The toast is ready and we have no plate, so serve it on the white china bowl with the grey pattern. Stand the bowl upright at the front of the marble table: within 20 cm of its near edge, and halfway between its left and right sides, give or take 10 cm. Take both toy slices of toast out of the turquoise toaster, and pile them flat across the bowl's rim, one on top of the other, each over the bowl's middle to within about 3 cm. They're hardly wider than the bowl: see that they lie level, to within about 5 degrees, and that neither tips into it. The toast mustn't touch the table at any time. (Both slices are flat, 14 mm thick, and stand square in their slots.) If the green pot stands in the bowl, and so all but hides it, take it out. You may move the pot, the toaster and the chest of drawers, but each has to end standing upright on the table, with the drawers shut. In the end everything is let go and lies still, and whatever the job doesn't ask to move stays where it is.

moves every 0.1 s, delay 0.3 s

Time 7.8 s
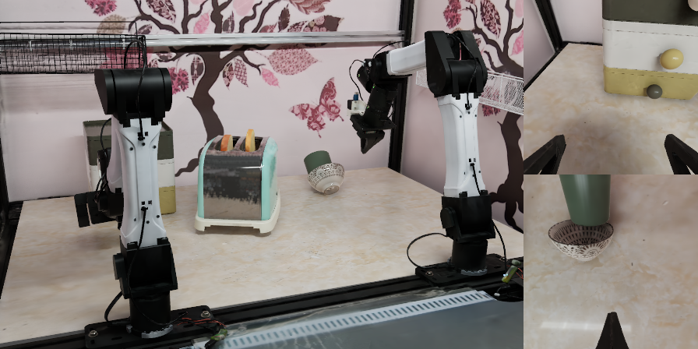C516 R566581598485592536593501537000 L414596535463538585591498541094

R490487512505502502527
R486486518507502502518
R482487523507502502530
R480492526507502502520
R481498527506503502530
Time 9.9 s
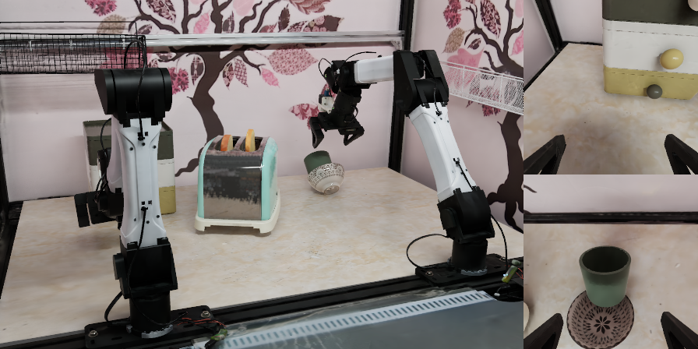C516 R546583625483585550595500533094 L414596535463538585591498541094

R494509509
R495508507
R497507504
R497505503
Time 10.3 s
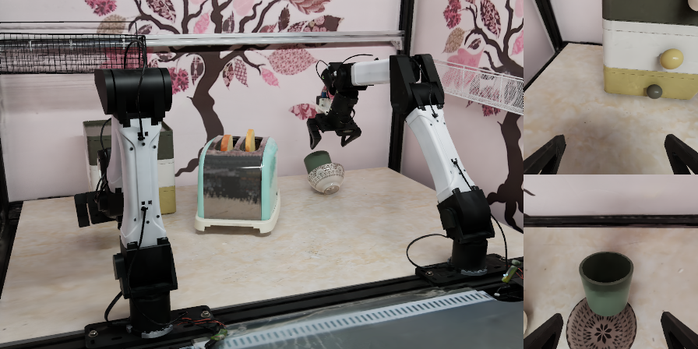C516 R545585627483585550595500533094 L414596535463538585591498541094

R497505503
R497504503
R497504503
R498504503
R499504501
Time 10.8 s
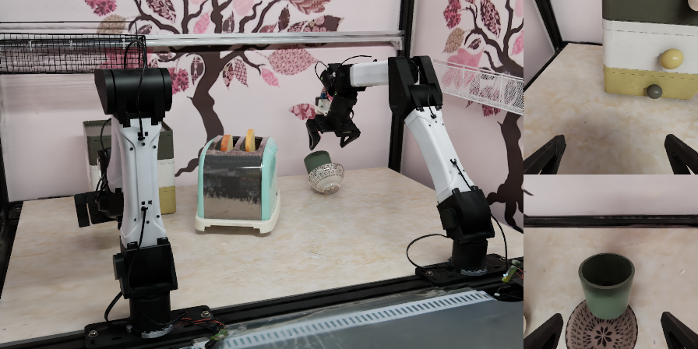C516 R545585628483585549595500532094 L414596535463538585591498541094

R500502501
hold
hold
hold
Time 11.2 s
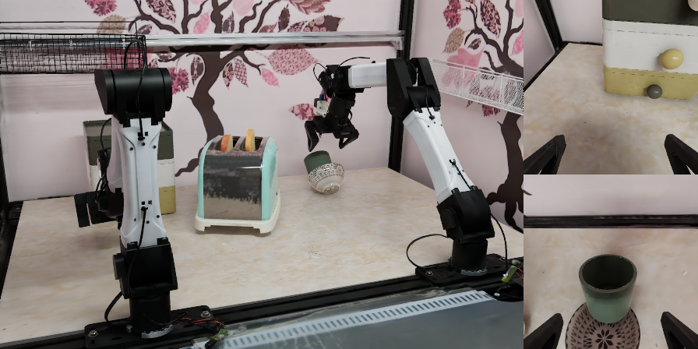C516 R544586628484585549595500532094 L414596535463538585591498541094

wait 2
R498508505
R496516509
R494523512
R494524513
R494516513
R494508513503500501500
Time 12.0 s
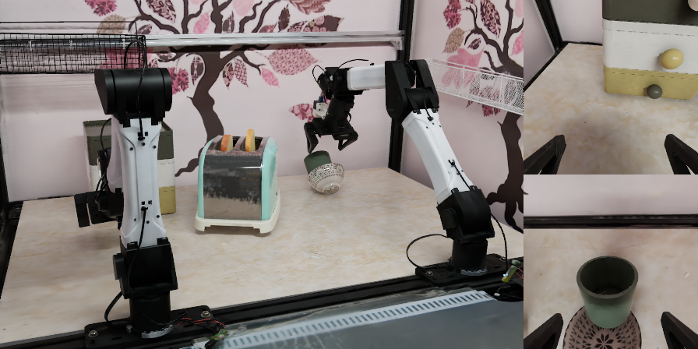C516 R543591630484586548595500532094 L414596535463538585591498541094

R494503512504500501500
R495502511504500501500
R496503509503500501500
R497504509
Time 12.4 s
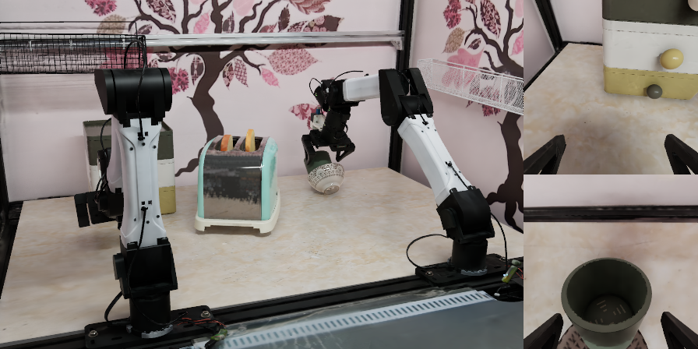C516 R542597632485587547595499532094 L414596535463538585591498541094

R497504509
R497504509
R497504508
R498502507
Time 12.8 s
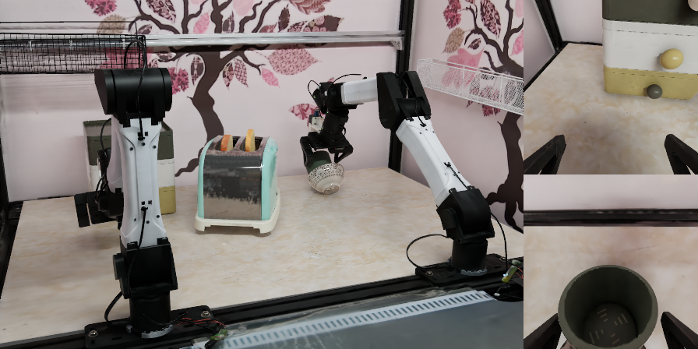C516 R541599634485587548595499532094 L414596535463538585591498541094

R498499505
R499497505
R499496505
R499497504502500501460
